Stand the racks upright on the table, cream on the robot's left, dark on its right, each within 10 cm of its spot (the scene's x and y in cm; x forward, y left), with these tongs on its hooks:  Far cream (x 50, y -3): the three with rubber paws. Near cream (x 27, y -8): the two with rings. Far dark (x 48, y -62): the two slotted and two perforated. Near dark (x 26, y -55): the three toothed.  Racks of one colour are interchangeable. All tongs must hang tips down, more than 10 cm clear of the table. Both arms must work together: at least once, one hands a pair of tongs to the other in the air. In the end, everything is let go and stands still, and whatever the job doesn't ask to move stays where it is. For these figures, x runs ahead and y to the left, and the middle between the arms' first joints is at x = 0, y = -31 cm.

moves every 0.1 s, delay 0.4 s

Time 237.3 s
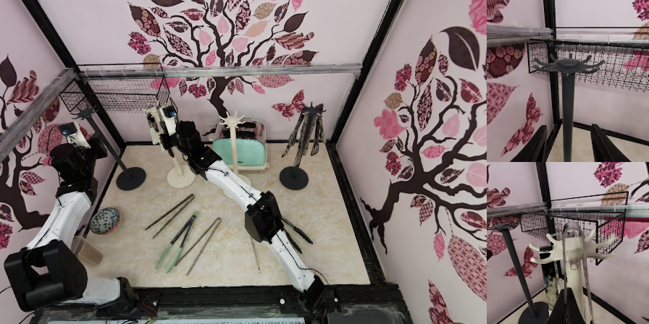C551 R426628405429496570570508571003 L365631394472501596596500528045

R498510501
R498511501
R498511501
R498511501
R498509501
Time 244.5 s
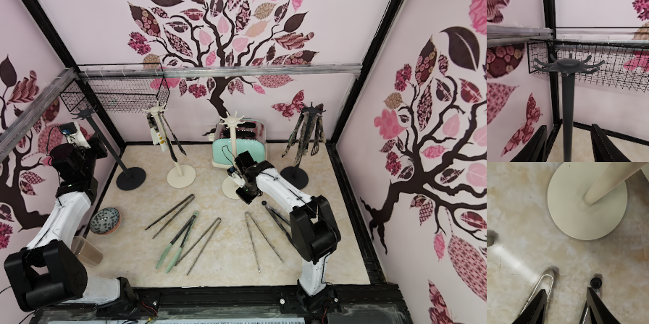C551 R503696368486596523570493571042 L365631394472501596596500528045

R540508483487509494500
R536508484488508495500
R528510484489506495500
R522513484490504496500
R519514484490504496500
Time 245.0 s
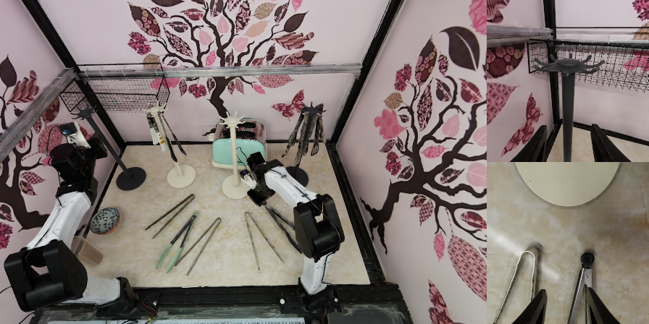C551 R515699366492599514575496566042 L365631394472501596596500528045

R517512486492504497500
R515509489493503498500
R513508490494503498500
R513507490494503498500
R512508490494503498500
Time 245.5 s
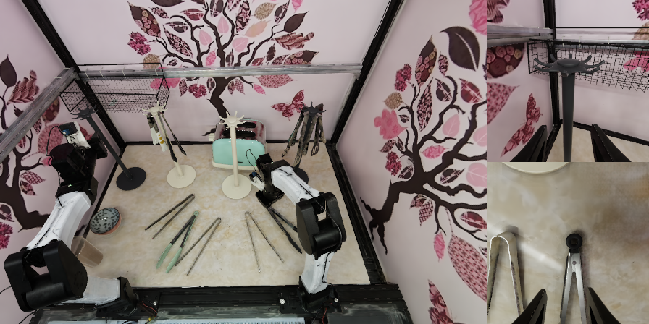C551 R524704363498600507580498560042 L365631394472501596596500528045

R512507491494503498500
R510505492495503499500
R508503492495502499500
R507501492496502499500
R506500493496502499500
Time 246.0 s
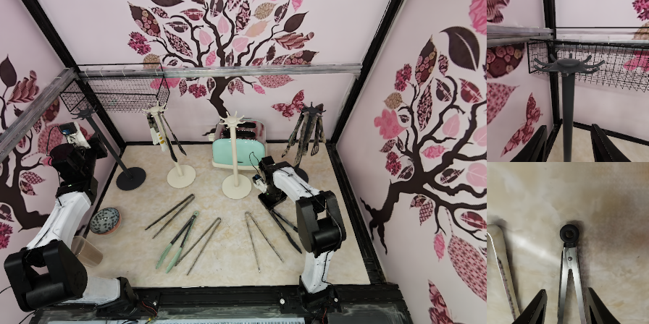C551 R527707362500600503581498558042 L365631394472501596596500528045

R506500493496502499500
R506500493496502500500
R505500494496502500500
R504500494497501500500
R501500494
R500499496
R500499498
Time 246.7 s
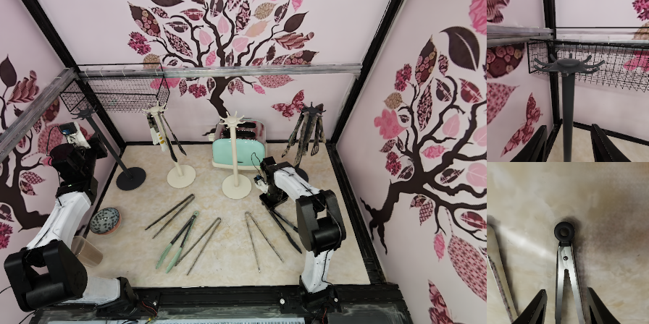C551 R529708362500600502582499557042 L365631394472501596596500528045

hold
hold
hold
hold
R501507498500497500500 L496500512
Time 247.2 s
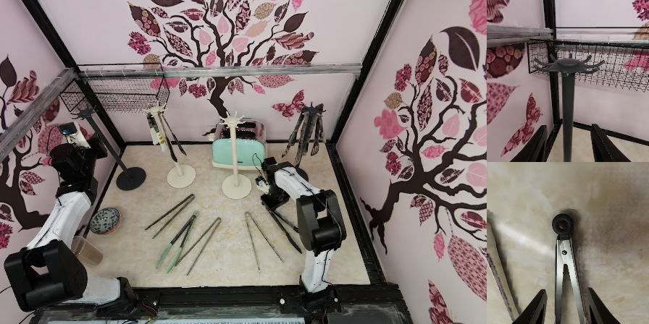C551 R530708360501600499583499556042 L365631394472501596596500528045

R503515496500493500500 L492501524
R503524498501493500500 L489501535
R501527503502495501500 L488501537
R499524508504497501500 L488498536
R498521510504498501500 L489495535
R498516510504499501500 L492494523
R498512510503499501500 L496497511
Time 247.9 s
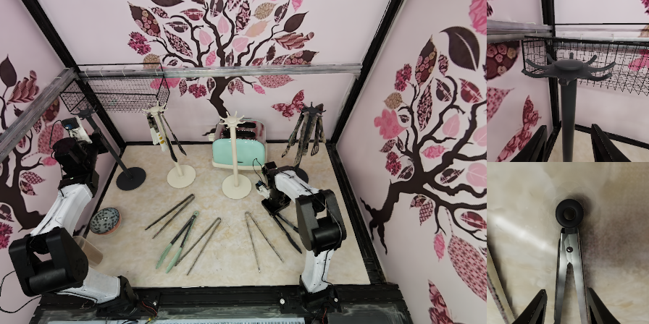C551 R531713357502600496580501559042 L363633402472503596596500528045

R499508508503499501500 L499498502
R499505506 L500497500
R499504505 L500497500501500501460
R500504504 L499497500501500501460
R499504504 L500497500501500501476
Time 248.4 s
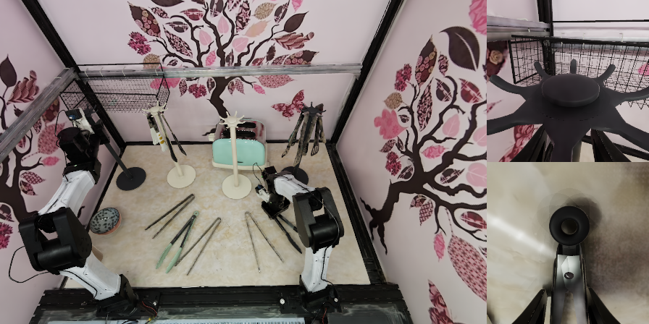C551 R531719358502600498580500560042 L360633412472502596596500528045

R499504504 L500497500501500501483
R500504504 L500497500501500501482
R500504504 L500497500500500501482
R499504504 L500497500
R499504504 L500497500
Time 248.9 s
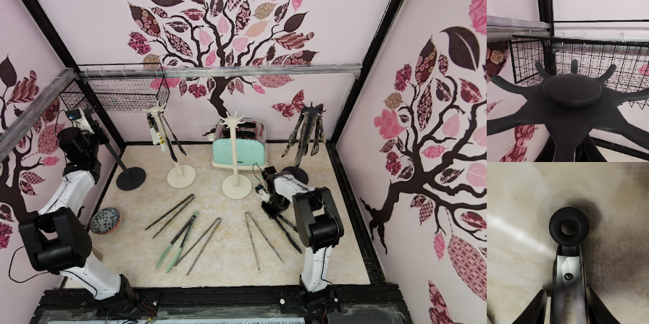C551 R531719358502600498580500560042 L359633412472502596596500528018

R500504504501499501460 L500497500
R500504504501499501460 L500497500
R499504504501499501479 L500497500
R500504503501499500483 L500497500
R500504503501499500482 L500497500
R500504502500499500482 L500497500
R500504502 L501487500503500501490
R500504502 L501478499505500502490
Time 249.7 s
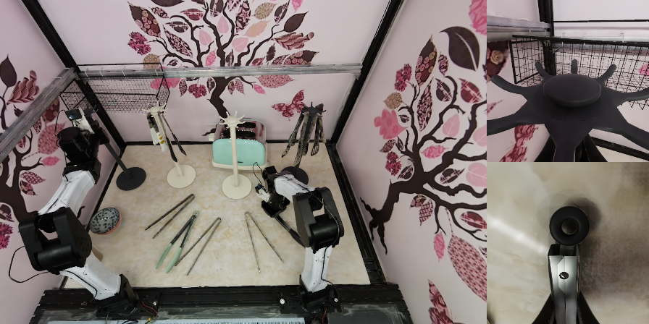C551 R531719359501600498579500561018 L359633412472502596596500528018

R500487502 L510468496505501502490
R500470502 L519459493506502501490
R504457503502502500490 L530454487507504501490
R508446504504504501490 L539448481508505501490
R510450501504505501490 L540446478510505501490
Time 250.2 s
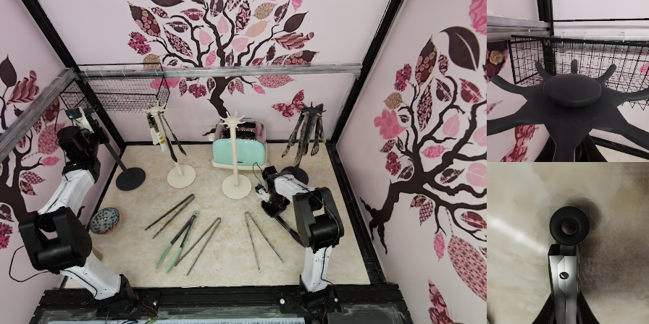C551 R531719358501600498579500561018 L359633413472504596596500528018

R519454497506509502490 L541443474511505500490
R526459495507512502490 L538439472513505501490
R529463494507514503490 L534439471514504501490
R530464492508515503490 L534441468514504500490
R529466490509516503490 L536443467514504500490
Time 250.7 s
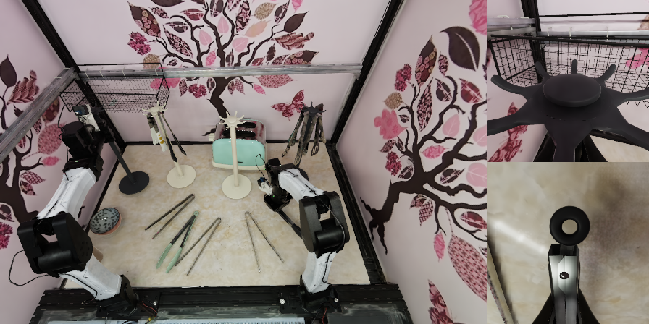C551 R533707360500600501581499558019 L368631411476510597597502524018

R524471490508514503490 L533449469513504500490
R525469491510515503490 L535453468512505499490
R526468492511516503490 L535455466511505499490
R522472493510514502490 L530459469511504499490
R523470493512515502490 L533459467511505498490
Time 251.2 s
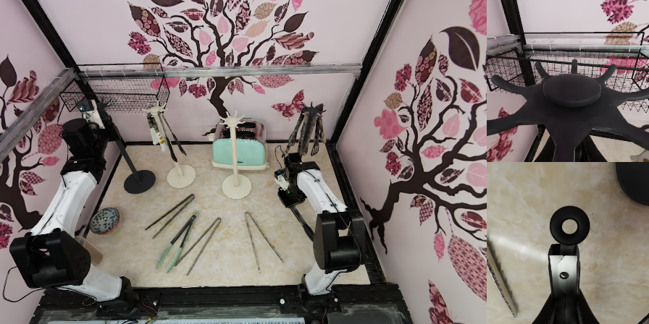C551 R546695358499599510591497542019 L381622405483508598598502517018

R523470493513515501490 L535459467512506498490
R522474493512514501490 L530461470511505498490
R522471494513514501490 L534462470511507498490
R523471493514515500490 L535462469511508497490
R521474495513513500490 L530464472512507497490
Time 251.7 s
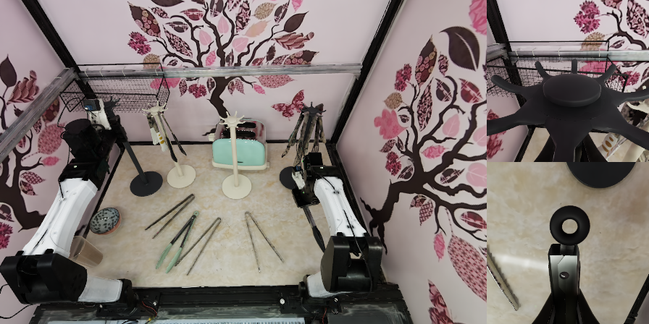C551 R556685354500598522597495524018 L394616398490508599599503510018

R521472494514514500490 L534464472512508497490
R523470494516514499490 L537464472512510496490
R520473495515513499490 L532467475511508496490
R521470495516513498490 L535467476511510496490
R522468496518514498490 L537467476511511495490
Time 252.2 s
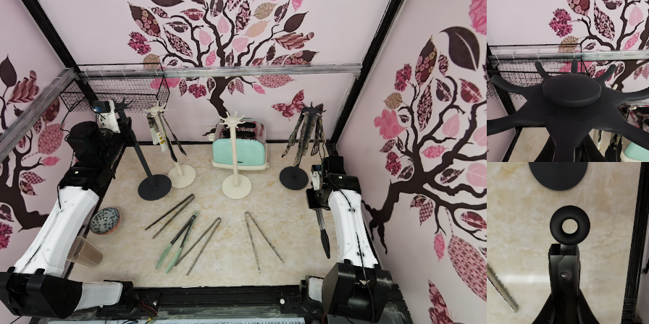C551 R566677350505594534600493505018 L407612391501508600600503499018

R520471498516513498490 L533467478511510495490
R521468496518514497490 L536465477511511495490
R521466496519514496490 L539462477512512494490
R521469497518513496490 L533460478512510494490
R521466496519513495490 L536458478513511493490
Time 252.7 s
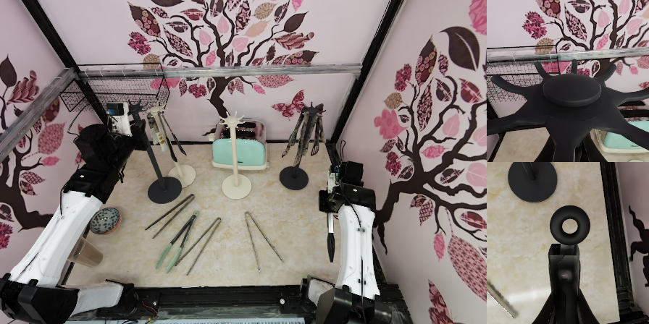C551 R574669344513589544599493486018 L421612387513509599599503487019

R522465495519514494490 L538456479513512493490
R520467496518512494490 L533456481513511492490
R521464494519513493490 L536457482512512492490
R522462492520514492490 L540461483511512492490
R520465494518513493490 L535464486510511492490
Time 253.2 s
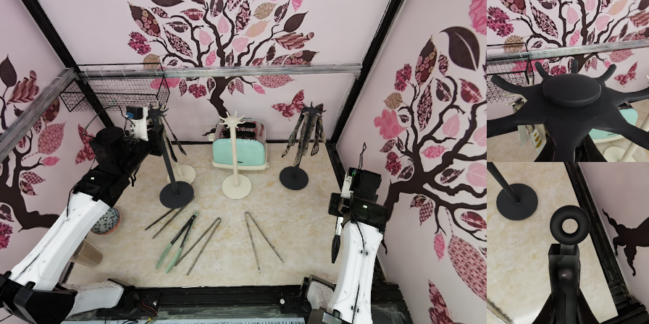C551 R580662340522582552595493470018 L435613383525511596597503474019

R520462491519513492490 L539466485510512492490
R521460489519514491490 L539466485509512492490
R520462491518513491490 L533464485510510492490
R518460489519513489490 L536463483510511491490
R519458486520514489490 L539463481510511491490
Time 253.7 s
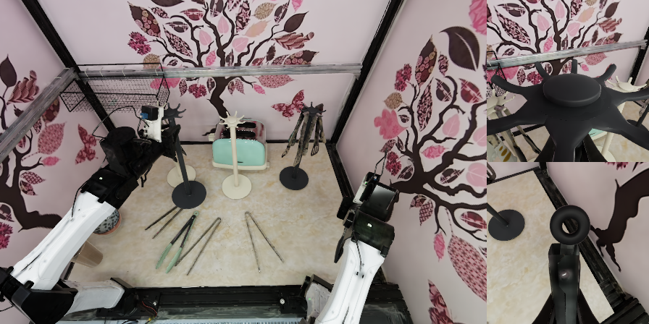C551 R587654333536572560588495453018 L451610379540510591591503460019

R518461487518513489490 L533463484510510490490
R514466494515509490490 L536463483509510490490
R509473502511504492490 L537463482509511490490
R508479504509503494490 L532461484510509489490
R508480504508503494490 L534463482509509489490
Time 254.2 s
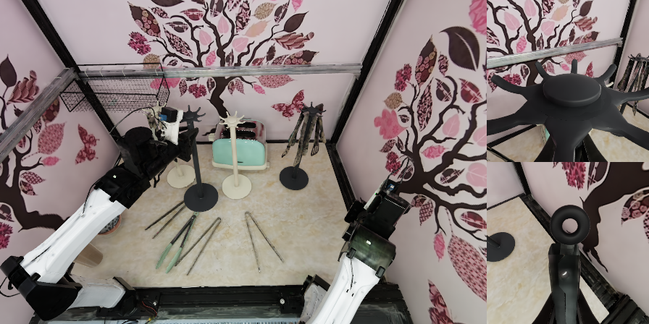C551 R592647327548562562580498440018 L464610376550511586586503450019

R508479504508503494490 L537464481509510489490
R507479504508502493490 L532462483509509488490
R506481504507502494490 L534462482509509488490
R505483503506501495490 L536462482509509487490
R503488502504501496490 L531460483509508487490
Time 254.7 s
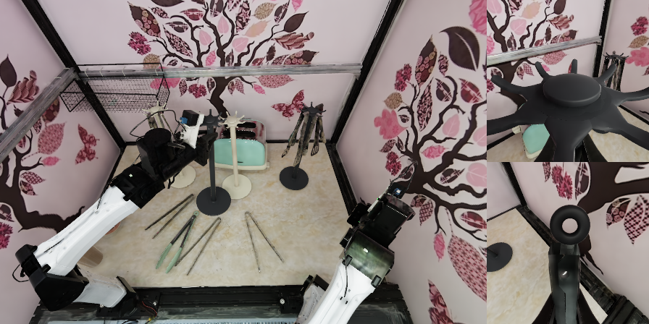C551 R593643324554556563576499435018 L478611372560512579580503439019

R501491501503500497490 L534461483509508486490
R500494500 L536461481509508486490
R500497500 L531460483509507486490
L533460482509507486490
L534461482508507485490
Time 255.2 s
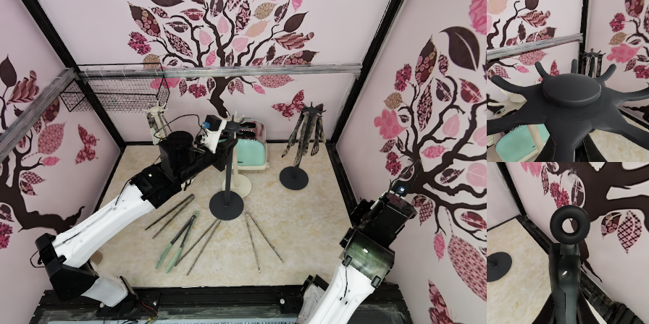C551 R595639325558550564575499434018 L495614368569514571572503430019

L528460484508505485490
L530462484508505485490
L533464482508506485490
L528462484507505485490
L531463482507505485490
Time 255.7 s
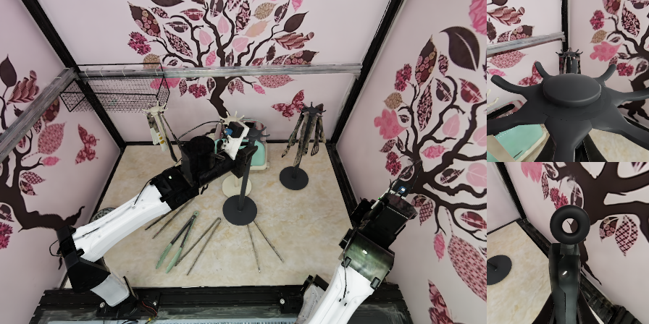C551 R595638325559548565575499433018 L509616363576514564564503423019

L531464481507505484490
L526462482507504484490
L528464481507504484490
L528464480506504484490
L526462482506503484490
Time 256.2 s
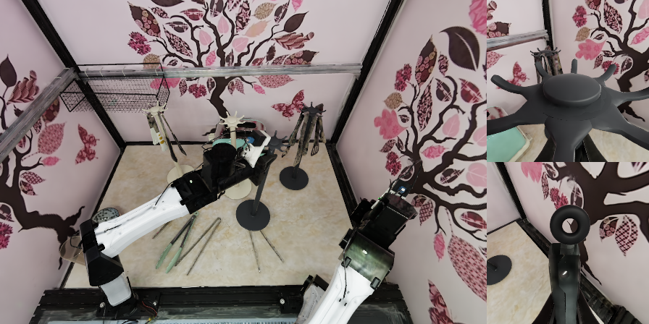C551 R595638325559548565575499433018 L523620358580515558558503419019

L522463482506503484490
L516463485505502484490
L512462487505501484490
L509461489505501484490
L505458492505500484490
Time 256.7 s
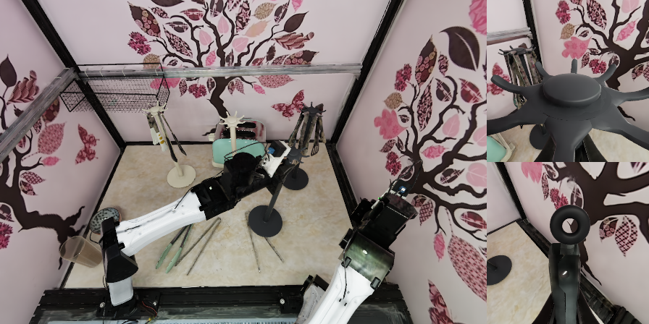C551 R595638325559548565575499433018 L536625352584515552553503415019

L502459493505500484490
L500459493505500484490
L500462493504500484490
L500466493504500485490
L500471494503500486490
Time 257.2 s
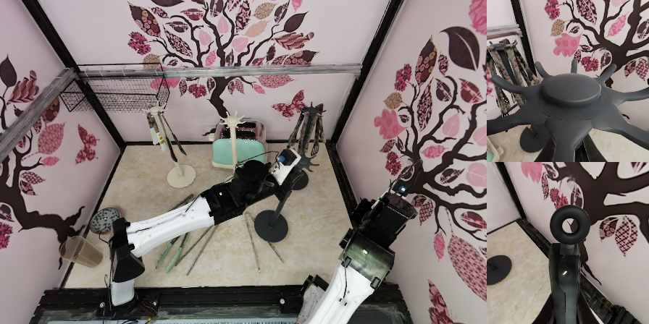C551 R595638325559548565575499433018 L541629349585515550550504414019

L499473494503500487490
L499472494503500488490
L499470494503500487490
L499468494503500487490
L498468494503500487490
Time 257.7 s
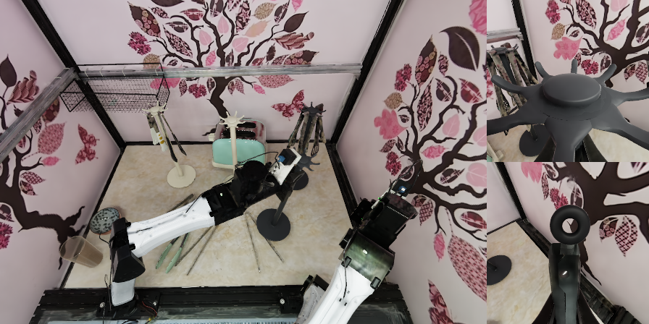C551 R595638325559548565575499433018 L542628349585513550550503414019

L498468494503500487490
L498469495503500487490
L498470495503500489490
L497470496503500490490
L496473497503500492490
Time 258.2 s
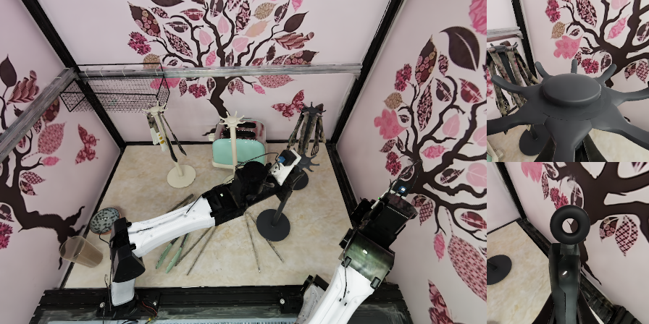C551 R595638325559548565575499433018 L542629349585513551551503414019

L495477498503500493490
L495481498503500495490
L495485498502500497490
L496490498
L498495499
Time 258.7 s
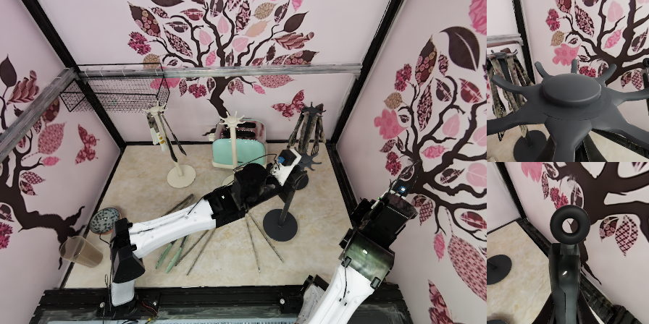C551 R595638325559549565575499433018 L543626348586507550550500414019

hold
L501503500
L501504500
L501504500
L501512501
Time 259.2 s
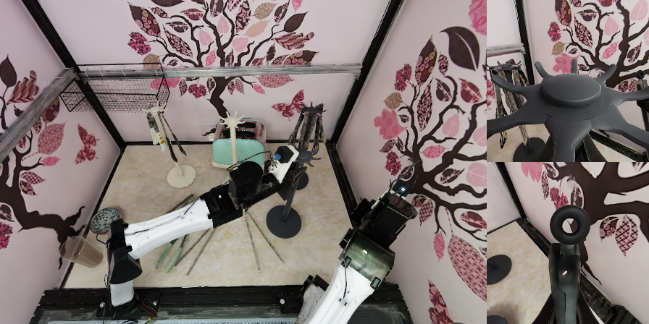C551 R595638325559549565575499433018 L542620347586502550551500414019

L501520501
L501526500
L501524500
L500516499
L499502500501500497490
L499497499502500496490
L498496499502500496490
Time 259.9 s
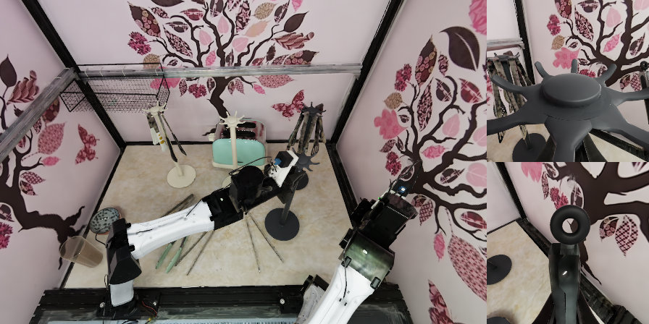C551 R595638325559549565575499433018 L542627347586504550551500414019

L499501499502500497490
L498505500
L499506500
L499505499
L499505499
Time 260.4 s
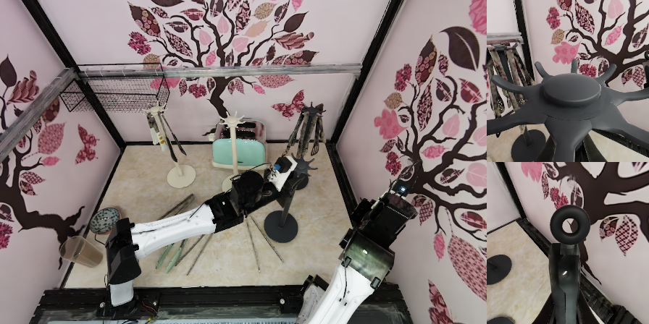C551 R595638325559549565575499433018 L542632347586504551551500414019

L499504500
L499504501
L500504500
L500504500
L500504500
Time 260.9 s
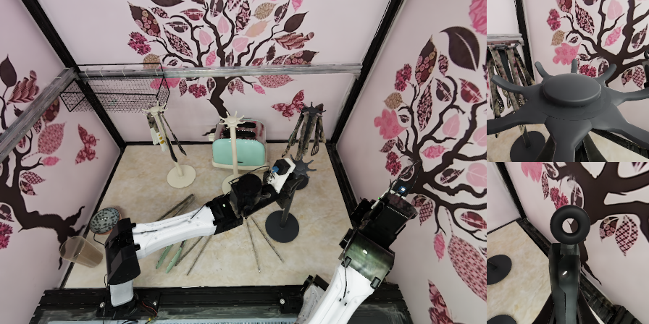C551 R595638325559549565575499433018 L542633347586502551551500414019

L500504500
L500504500
L500504501
L500504501
L501504501
L501504500
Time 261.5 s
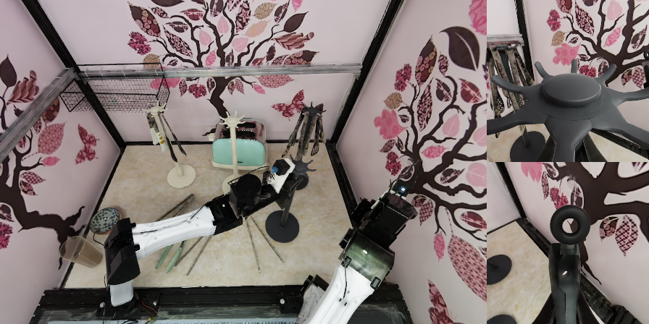C551 R595638325559549565575499433018 L542633347586501551551500414019

L501504500
L501504500
L501504501
L501504501
L501504501
L501504500
L501504500
L501504500
L501504501
L501503501
L500503501
L501503500
L501503500
L501503500499500501527
L500503501499500501527
L501504500499500501523
L501512500497500504500
L502517501496500505500
L502518501496500506500
L502517501496500505500
L502515501497500505500
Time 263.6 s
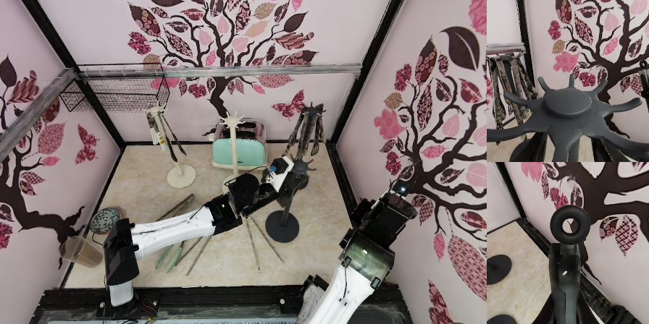C551 R595638325559549565575499433018 L541629347586496551551500414044

L489511493498500503500
L476507485
L464506480498500501476
L459497478498499499476
L469498492491497498487
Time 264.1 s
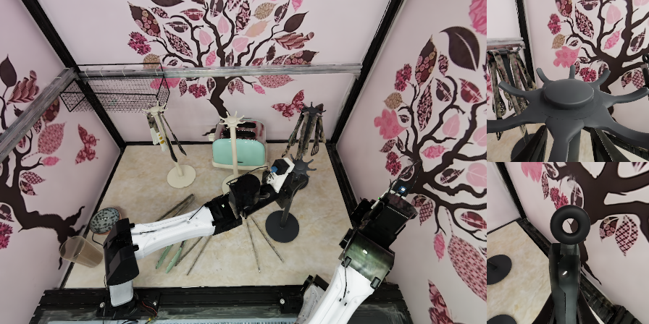C551 R595638325559549565575499433018 L541631347586500551551501414044

L480508506484495500500
L489524517477494504500
L491537523473492507500
L491540524472491508500
L493546522471491509500
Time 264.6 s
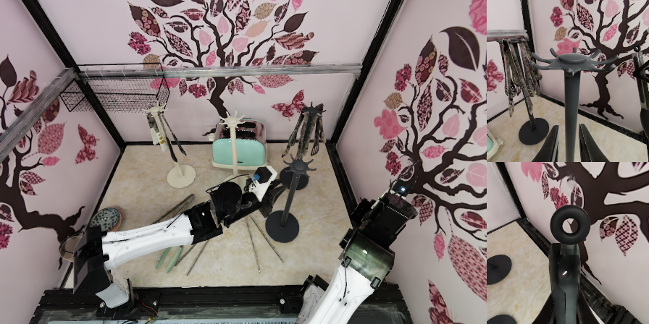C551 R595638325559549565575499433018 L529632341586505551552498414021

L495555518470491511500
L495560516470491512500
L495562512470491513500
L494562510470491513500
L493561506471490513500
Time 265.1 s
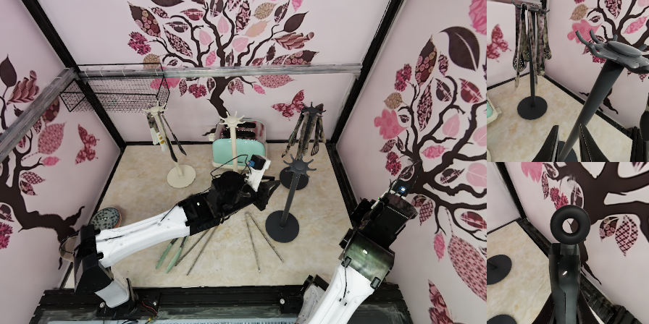C551 R595638325559549565575499433018 L525638347580524555559477423021

L492562504471490514500
L490561502471489514500
L488560501472489514500
L485560499472487514500
L483559498473486515500
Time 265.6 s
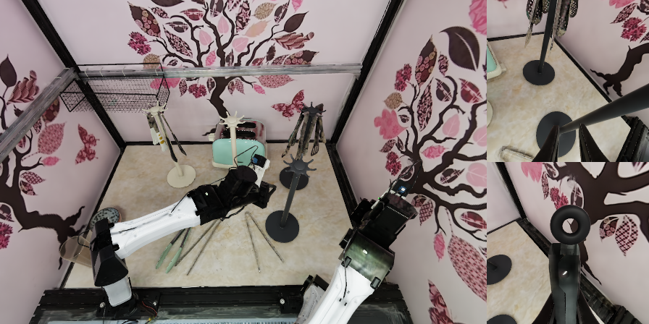C551 R595638325559549565575499433018 L523653351569551551571464440021

L482558496473486515500
L480558495474485516500
L477558494474484517500
L476557493474484517500
L474555491475483517500
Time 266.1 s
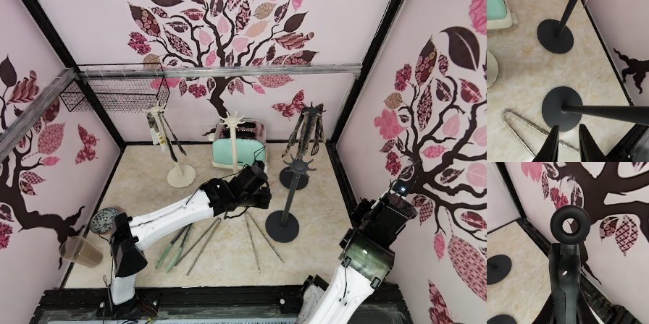C551 R595638325559549565575499433018 L520669351554573541583460461021

L472554490475482518500
L470552488476482519500
L470551488477481519500
L467550486478481520500
L468547486479482520500
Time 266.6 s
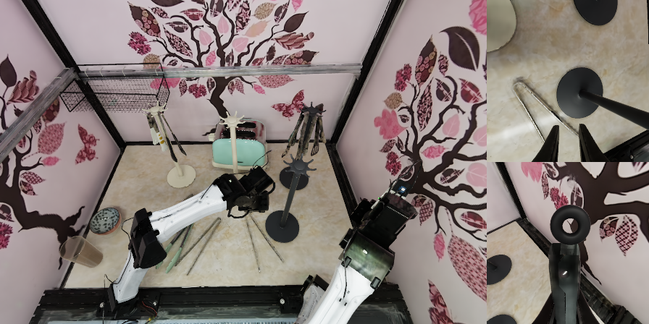C551 R595638325559549565575499433018 L515683349536589527593467486021

L472539487483485517500
L475535489486488514500
L478532490489491512500
L481530492490492510500
L483533493491494510500
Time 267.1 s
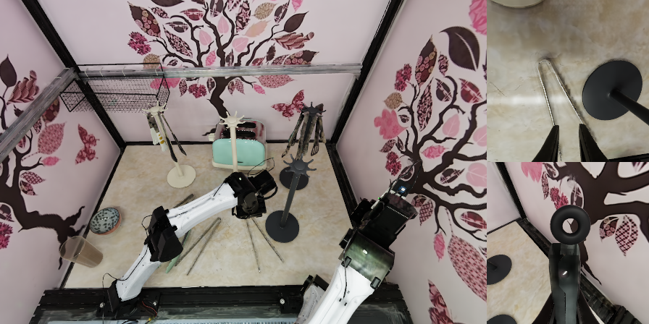C551 R595638325559549565575499433018 L509695347516598512598482510021

L483535493491494510500
L483536493491495511500
L483534494491495510500
L484533494491495510500
L484529494492496509500
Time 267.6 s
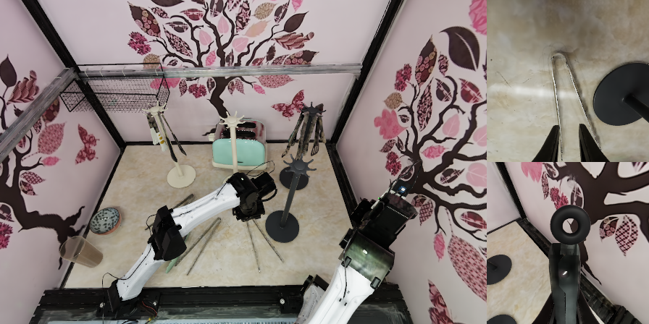C551 R595638325559549565575499433018 L506699345511599508597488519021

L484527494493496509500
L485524494493497508500
L486523495494497508500
L486522495494497508500
L486522495494497507500
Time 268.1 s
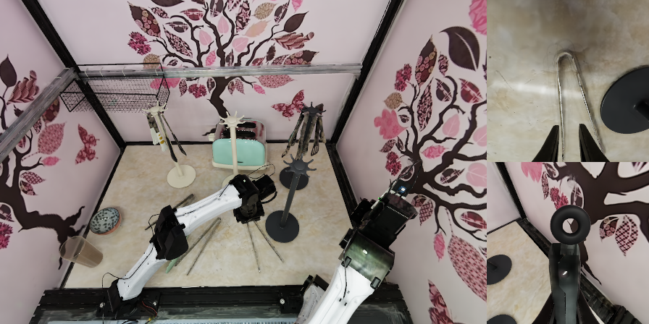C551 R595638325559549565575499433018 L505703345508600505597491522021

L487520495494498507500
L490514496495499505500
L496505498498499502500
hold
L501496500
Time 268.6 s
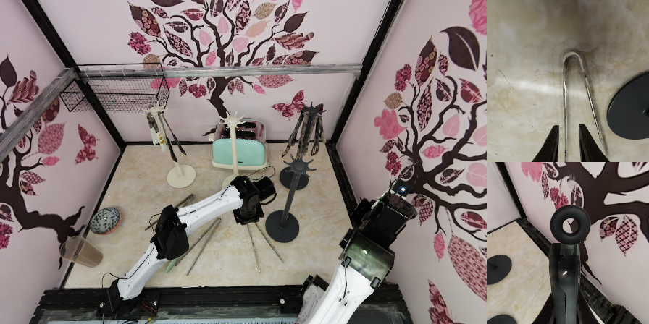C551 R595638325559549565575499433018 L503706344504600502597496524021

L501496500
L501496500
L501496500
L501496500
L501496500
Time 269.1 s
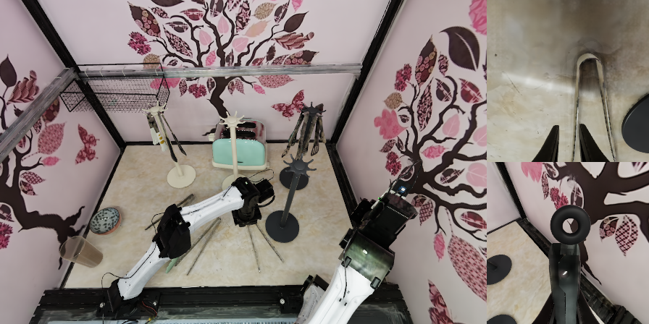C551 R595638325559549565575499433018 L501710343500600499597500525021

L501496500
L501496500
L501496500
L501496500
L502496500
L502495501
L502495501
L502496501
L502497501
L502498501
hold
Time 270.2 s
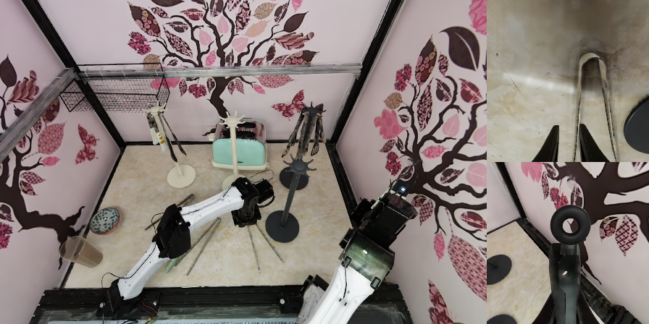C551 R595638325559549565575499433018 L501710343500600499597501525021

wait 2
L508507501500502500500
L514514501500503500500
L512526501499503501500
L503544497497502505500
L497550495496502506500
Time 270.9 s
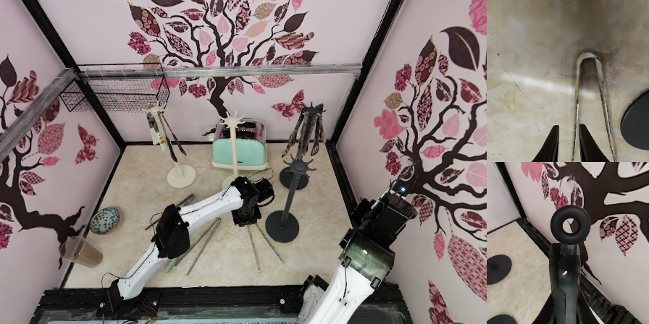C551 R595638325559549565575499433018 L501708343501600500597499525021

L495547497496501506500
L498538499498501504500
L499532499498501503500
L497528498498501504500
L496524498498501504500
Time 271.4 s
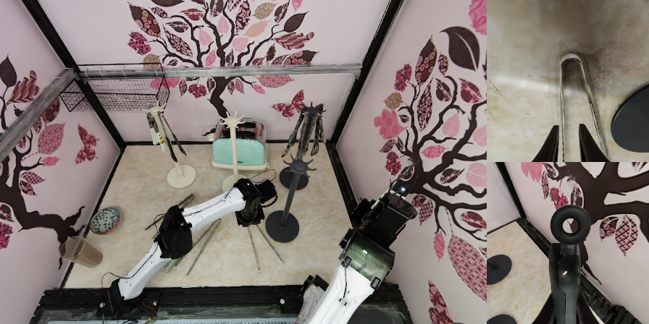C551 R595638325559549565575499433018 L505712344503600501597496524021

L495524498497501504500
L495524498497501504500
L495524497497501504500
L496524496497501504500
L495523496497501504479
L495523497497501504479
L496523498497501504493
L497523497497501504500
